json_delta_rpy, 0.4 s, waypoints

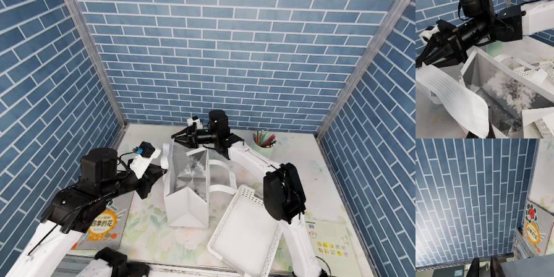R 419 166 265, -7 99 -11, -4 -11 -99, 11. L 237 165 313, 65 -63 -43, -69 -72 0, 7. Camera -82 6 816, 68 4 -73, 8 -100 1

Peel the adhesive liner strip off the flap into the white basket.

{"right": {"position": {"x": -1.3, "y": -2.0, "z": 8.4}, "rotation": {"roll": 0.7, "pitch": -0.9, "yaw": 0.0}, "grip": 0.06}, "left": {"position": {"x": -0.6, "y": -1.5, "z": -1.1}, "rotation": {"roll": -0.1, "pitch": 0.5, "yaw": -0.4}, "grip": 0.02}}
